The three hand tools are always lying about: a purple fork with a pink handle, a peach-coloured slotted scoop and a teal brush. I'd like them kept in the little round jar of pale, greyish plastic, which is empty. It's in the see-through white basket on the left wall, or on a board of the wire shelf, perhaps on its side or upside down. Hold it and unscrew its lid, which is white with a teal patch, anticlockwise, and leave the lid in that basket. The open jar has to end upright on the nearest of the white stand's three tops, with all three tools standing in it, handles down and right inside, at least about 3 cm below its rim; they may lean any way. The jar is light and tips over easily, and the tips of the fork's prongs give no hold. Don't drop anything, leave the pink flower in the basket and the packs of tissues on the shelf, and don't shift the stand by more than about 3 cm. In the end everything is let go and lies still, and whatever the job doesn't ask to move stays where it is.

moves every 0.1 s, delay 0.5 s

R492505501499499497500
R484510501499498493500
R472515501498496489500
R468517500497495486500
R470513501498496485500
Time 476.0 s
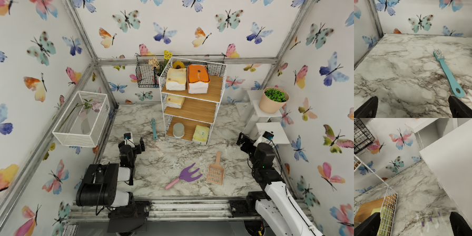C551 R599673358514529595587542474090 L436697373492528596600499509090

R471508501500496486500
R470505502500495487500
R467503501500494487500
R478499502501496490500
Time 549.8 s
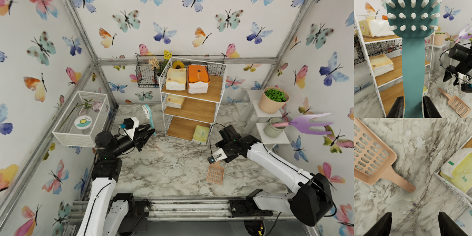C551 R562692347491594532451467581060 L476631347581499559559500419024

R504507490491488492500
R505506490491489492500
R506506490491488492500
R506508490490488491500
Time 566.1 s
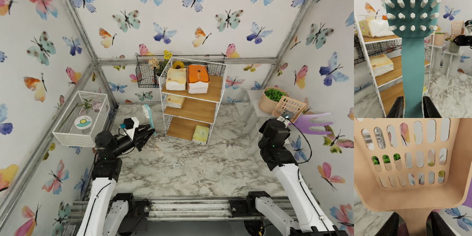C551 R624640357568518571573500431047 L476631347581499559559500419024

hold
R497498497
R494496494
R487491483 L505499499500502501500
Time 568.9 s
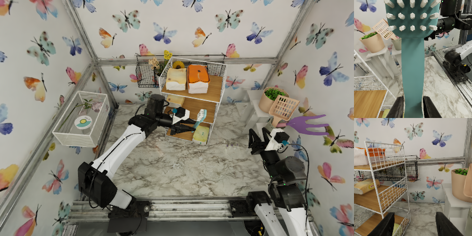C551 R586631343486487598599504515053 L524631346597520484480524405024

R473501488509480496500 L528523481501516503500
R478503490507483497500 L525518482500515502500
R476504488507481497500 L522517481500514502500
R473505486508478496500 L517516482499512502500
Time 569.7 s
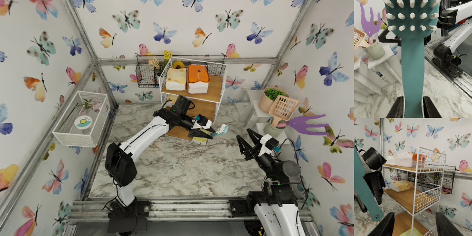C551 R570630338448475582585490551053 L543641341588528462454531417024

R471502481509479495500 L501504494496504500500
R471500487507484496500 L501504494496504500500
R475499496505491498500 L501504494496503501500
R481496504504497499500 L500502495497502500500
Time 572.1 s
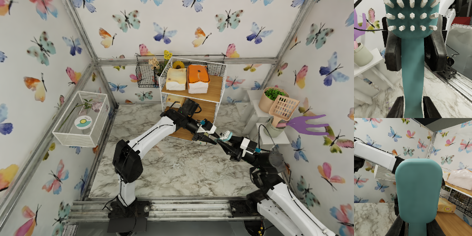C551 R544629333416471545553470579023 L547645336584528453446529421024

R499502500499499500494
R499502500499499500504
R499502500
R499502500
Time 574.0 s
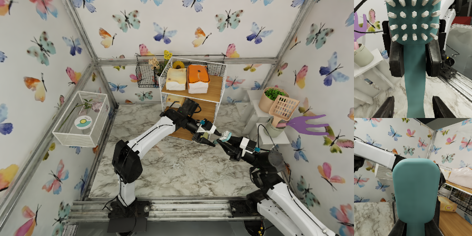C551 R543629333415472545552471580020 L547644336584528453446529421048

R521487532490516504500 L480512505493503503500
R523479537491520505500 L488512502493503503500
R519481531493517504500 L493511500493502502500
R522484532492519504500 L497509502494501501500
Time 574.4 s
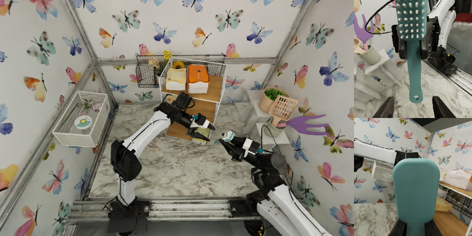C551 R547628333417470548556470577020 L539637341585529456448535422048

R526485534491522504500 L498509503494500501500
R522485527493519503500 L498508504494500501500
R527484527493521503500 L498508504494500501500
R531485528492523502500 L499508505495500501500
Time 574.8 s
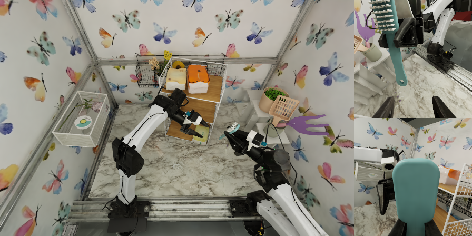C551 R553624340426471561567477570020 L533637343584530455446535423048

R537483530491526502500 L500506504496500501500
R541482529491528502500 L500503503
R544485525491529502500 L501504504
R545487521490529502500 L501505504
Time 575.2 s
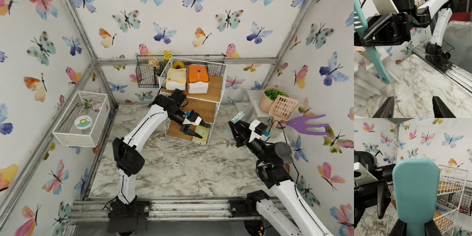C551 R559620348439472575579485559020 L533637343583530454445533423048

R547488517490529501500 L501505504
R548488514490529501500 L501505504
R549490510490529501500 L501505504
R549491507489529501500 L501504503
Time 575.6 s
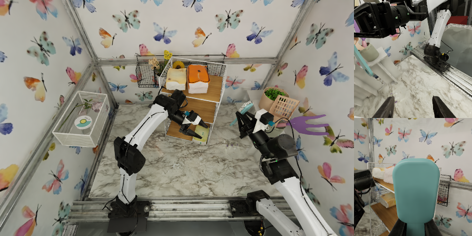C551 R567615355456476587590491543020 L532638343583529452445531422048

R549493504489528502500 L500503502
R549493502489528502500
R549495499489528503500
R548496497489528503500
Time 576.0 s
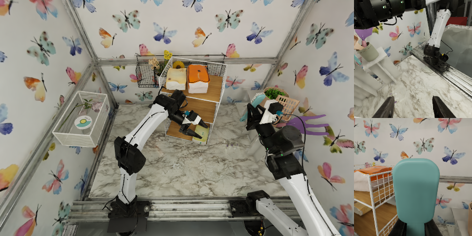C551 R580610361482483597598498518020 L532638343583528452445530422048

R547497496489528503500
R546498495489528504500
R544499496490526504500
R542500496490525504500
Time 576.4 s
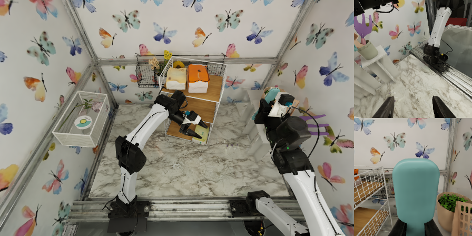C551 R596606362513493599599501487020 L532639344583528452445528421048

R538502497491523503500
R534503498492521503500
R532503498493520503500
R531501499494520503500 L500498499
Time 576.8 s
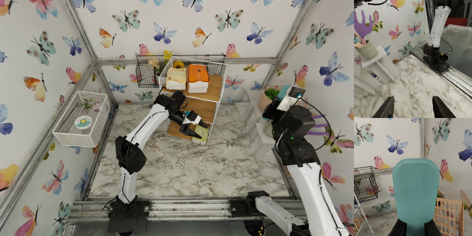C551 R609605362539503592592502461020 L532639344583528452445528421048

R529504501494519503500 L500498499
R527507501494518503500
R520514498495514502500 L500498499
R513519495497510502500
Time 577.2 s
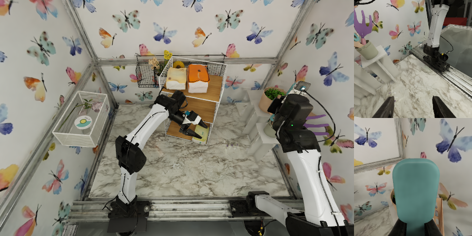C551 R620607364558514580581499442020 L532640344583528452445528422048

R506523492499506501500 L500498499
R502526491500504500500
R501514493502503500500 L500498499
R499506494504502499500 L500498499
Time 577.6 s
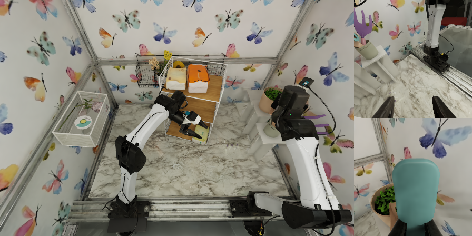C551 R628609366570521568570498428020 L533640344583528452445528422048

R498502496505502499500 L500498499
R497505496504501499500 L500498499
R498504497504501500500 L500498499
R498502497504501500500 L500498499
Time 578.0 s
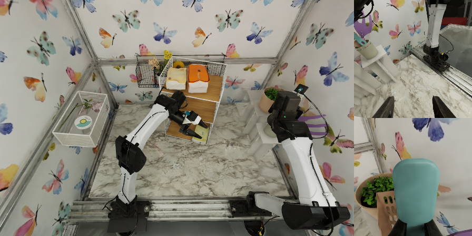C551 R630619364574526562566494425020 L532640344583528452445528422048

R498502497504501500500 L500498499
R498502498503500499500 L500498499
R498501498 L500498499
R498500499 L500498499
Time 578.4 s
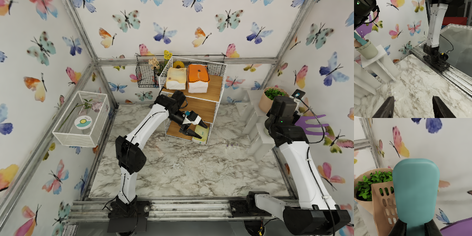C551 R629623362575525562565495424020 L532640344583529452445528422048

R498501499 L500498499
L500498499
R499498499 L500498499
R499496500
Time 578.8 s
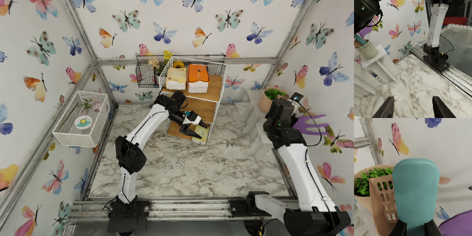C551 R629626362575524562564496424020 L532640344583529452445528422048

R499495500
R499495500
R499496500
R499496499
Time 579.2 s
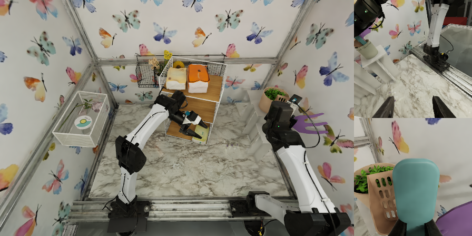C551 R629628361575524562565496424020 L532640344583529452445528422048

R500497499
R500498499
hold
hold
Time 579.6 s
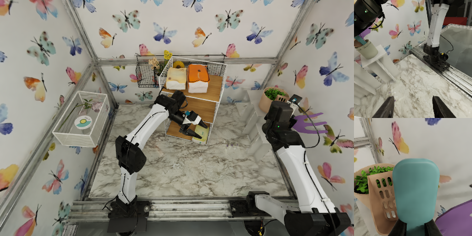C551 R628627361575523562564497424020 L532640344583529452445528422048

hold
hold
R500500500500500500529
R500500500500500500529
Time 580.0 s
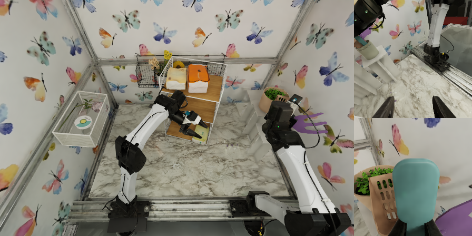C551 R628626361575522562564497423020 L533639344583528452445529422048

R500500500500500500518
hold
hold
hold
hold
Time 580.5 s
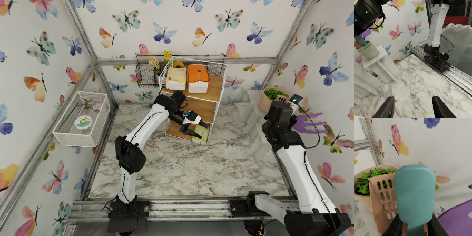C551 R628626361575522562564497423039 L533639344583528452445529422048

hold
R497499498
R494498496
R484494487
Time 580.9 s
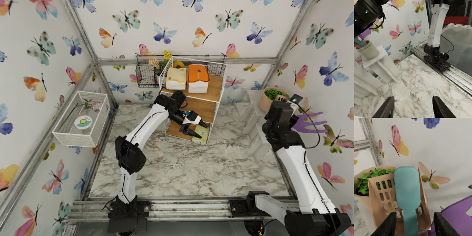C551 R628626361575522562564497423048 L533639344583528452445529422048

R480491480
R483490480
R490488479500504501500
R493490480499505501500
R492493482498504501500
R494495484498504501500
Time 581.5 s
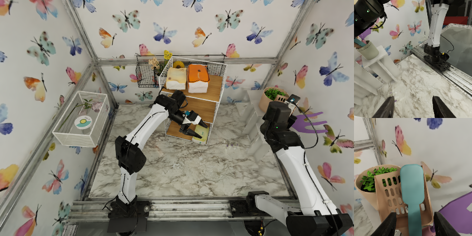C551 R624626360574522564566496425048 L533639344583528452445529422048

R496497486498504500500
R499499490498503500500
R498496491498503500500
R497491491
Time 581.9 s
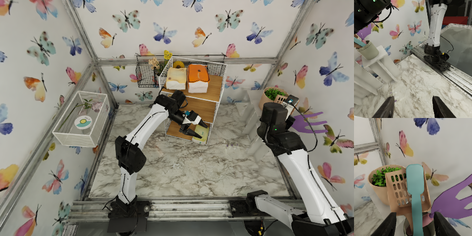C551 R618621356573521565566498425048 L533639344583528452445529422048

R497492492
R500497494
R503503495498503500500
R502503497
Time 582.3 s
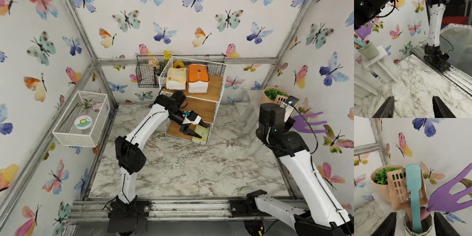C551 R616619353574521564566498425048 L533639344583528452445529422048

R502502498
R502501499
hold
hold
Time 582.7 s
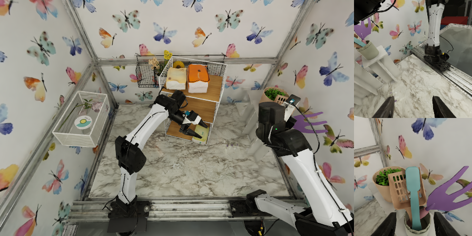C551 R614617351574521563565498424048 L533639344583528452445529422048

hold
hold
hold
hold
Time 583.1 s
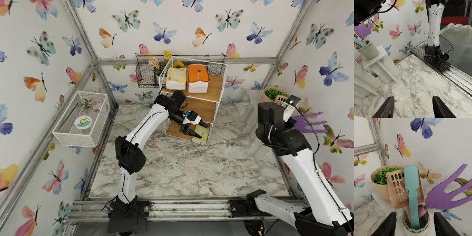C551 R615617351575522562564498424048 L533639344583528452445529422048

L499500499500498500500
L498500498500496501500
L496500495499491503500
L495500496498487504500
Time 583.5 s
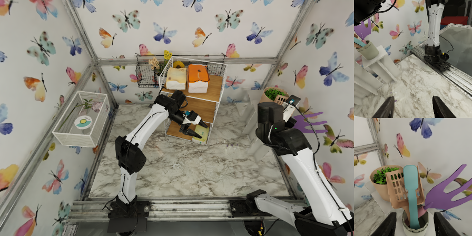C551 R615617351575522562564497423048 L533639344583528452445529422048

L495501497497483503500
L496500499497481501500
L498501500496482499500
L501500503497484498500
L503499505497487497500
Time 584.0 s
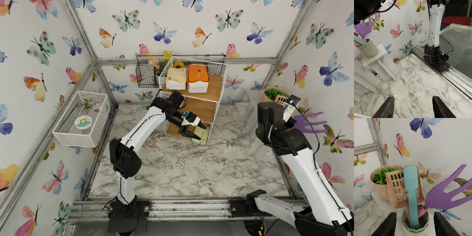C551 R615617351575522562564497423048 L530639342585529456448527419048

L504500507498490497500
L503501505498491497500
L501502503498492497500
L500502501498492497500
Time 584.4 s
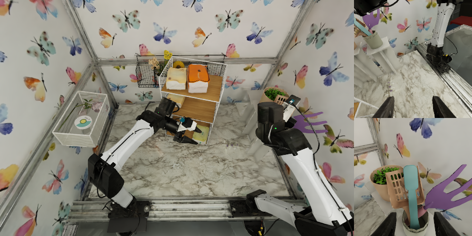C551 R615617351575522562564497423048 L526639337590530469462522410048

L501500502499494497500
L503500504500496498500
L504502505500497499500
L504504505
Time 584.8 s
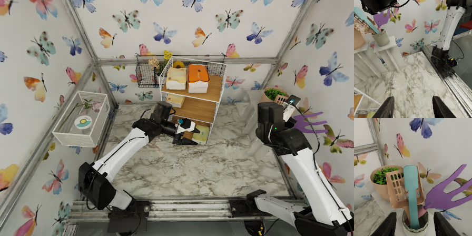C551 R615617351575522562564497423048 L525639336594527478472520406048

L504505504
L504505503
L504505503
L503504503
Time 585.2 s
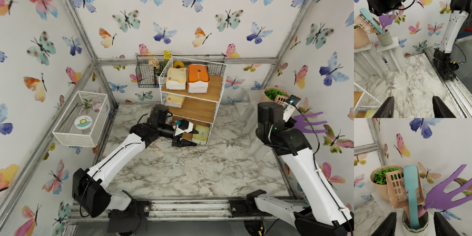C551 R615617351575522562564497423048 L524638335595524482477519404048

L502503503
L502502502
L501503501
L501503501
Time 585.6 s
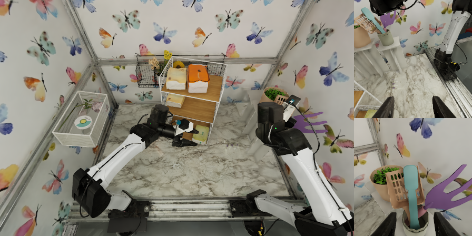C551 R615617351575522562564497423048 L524638336596524483478518404048

L500503501
L501502501
L501502501
L500502501
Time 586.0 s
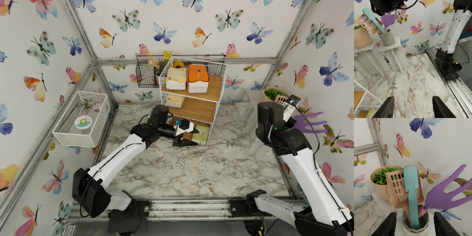C551 R615617351575522562564498423048 L524638336596524484479520404048

L500502501
hold
hold
hold
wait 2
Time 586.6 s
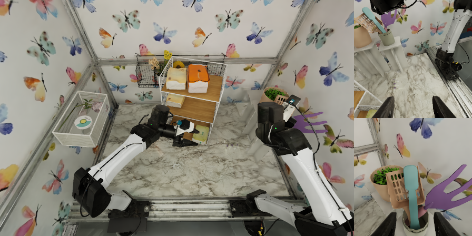C551 R615617351575522562564498423048 L525639336596524484479519404048

hold
hold
hold
hold
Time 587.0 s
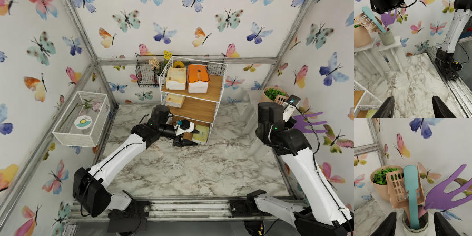C551 R615617351575522562564498423048 L525639336596524484479519404048

hold
hold
hold
hold
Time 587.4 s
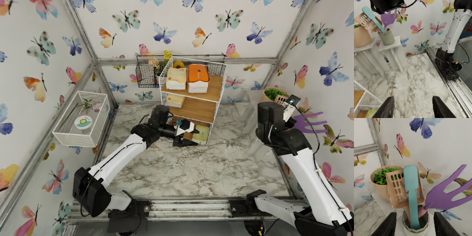C551 R615617351575522562564498423048 L525639336596524484479519404048

hold
hold
hold
hold
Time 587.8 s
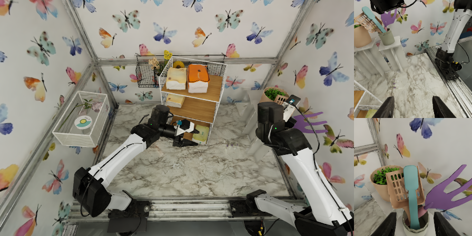C551 R615617351575522562564498423048 L525639336596524484479519404048

done
